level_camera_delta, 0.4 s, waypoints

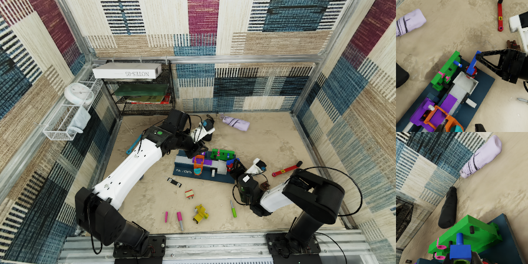R 179 760 435, -6 19 98, 60 79 -12, 16. L 16 603 417, 66 69 29, 42 -2 -91, 24. Camera 863, -1 78 63, 100 1 0

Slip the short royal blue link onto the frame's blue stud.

R498496513505500505495 L500500500500500500501
